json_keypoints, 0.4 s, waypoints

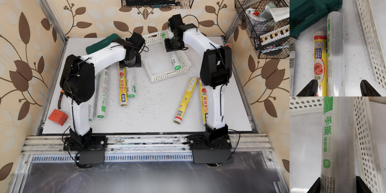R 524 -146 122, 47 8 -88, 18 -98 1, 47. L 406 86 126, 45 4 -89, 7 -100 -1, 66. Camera -194 17 839, 48 -1 -88, -1 -100 0
{"right": {"points": [467.6, -156.2, 227.2, 517.7, -113.3, 121.5, 530.0, -179.5, 121.8]}, "left": {"points": [351.8, 81.9, 232.5, 408.9, 43.1, 125.2, 403.0, 129.4, 125.8]}}

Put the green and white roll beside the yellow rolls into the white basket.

{"right": {"points": [496.2, -167.2, 240.2, 545.4, -121.2, 137.1, 563.1, -173.7, 137.0]}, "left": {"points": [351.8, 82.0, 232.5, 408.8, 43.5, 125.2, 403.1, 129.0, 125.8]}}
